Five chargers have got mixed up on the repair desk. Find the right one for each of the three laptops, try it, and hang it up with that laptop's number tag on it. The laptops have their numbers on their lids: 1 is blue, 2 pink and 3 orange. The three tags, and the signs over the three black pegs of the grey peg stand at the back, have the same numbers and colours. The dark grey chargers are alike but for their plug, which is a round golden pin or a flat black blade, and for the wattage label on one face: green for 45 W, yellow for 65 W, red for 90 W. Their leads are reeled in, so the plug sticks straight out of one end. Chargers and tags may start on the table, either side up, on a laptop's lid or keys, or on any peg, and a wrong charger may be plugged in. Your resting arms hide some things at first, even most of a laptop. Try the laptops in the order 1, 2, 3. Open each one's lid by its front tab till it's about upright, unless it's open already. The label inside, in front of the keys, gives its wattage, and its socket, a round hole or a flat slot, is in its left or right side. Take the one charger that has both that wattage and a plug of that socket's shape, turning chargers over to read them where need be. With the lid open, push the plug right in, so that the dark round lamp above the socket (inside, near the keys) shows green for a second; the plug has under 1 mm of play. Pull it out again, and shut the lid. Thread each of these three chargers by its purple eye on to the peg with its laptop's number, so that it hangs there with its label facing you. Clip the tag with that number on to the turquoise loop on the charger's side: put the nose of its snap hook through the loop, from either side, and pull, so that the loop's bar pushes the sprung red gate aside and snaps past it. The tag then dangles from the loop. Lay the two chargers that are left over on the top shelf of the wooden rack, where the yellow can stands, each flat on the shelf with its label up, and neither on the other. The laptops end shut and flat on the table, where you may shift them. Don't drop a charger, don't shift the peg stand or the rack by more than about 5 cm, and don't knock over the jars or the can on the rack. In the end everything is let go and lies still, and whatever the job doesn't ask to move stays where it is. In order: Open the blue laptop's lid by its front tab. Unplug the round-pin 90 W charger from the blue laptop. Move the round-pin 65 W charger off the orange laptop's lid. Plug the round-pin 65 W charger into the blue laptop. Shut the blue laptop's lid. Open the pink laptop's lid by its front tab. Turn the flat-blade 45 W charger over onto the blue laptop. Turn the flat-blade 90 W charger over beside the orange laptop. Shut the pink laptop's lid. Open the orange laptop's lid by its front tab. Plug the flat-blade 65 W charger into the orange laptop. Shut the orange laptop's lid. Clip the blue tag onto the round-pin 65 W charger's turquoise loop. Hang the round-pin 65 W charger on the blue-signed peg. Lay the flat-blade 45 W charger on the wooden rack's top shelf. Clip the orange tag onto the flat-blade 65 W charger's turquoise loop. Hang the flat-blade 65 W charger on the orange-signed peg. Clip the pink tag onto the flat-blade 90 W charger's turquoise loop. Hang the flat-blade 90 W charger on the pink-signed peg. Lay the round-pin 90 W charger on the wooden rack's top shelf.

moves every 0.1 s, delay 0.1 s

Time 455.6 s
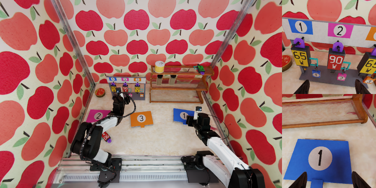C550 R596692358509557582599500489070 L459670391497526596600492506070

L483534463480490496500
L481538460477489495500
L483537464479490497500
L482536460479490496500
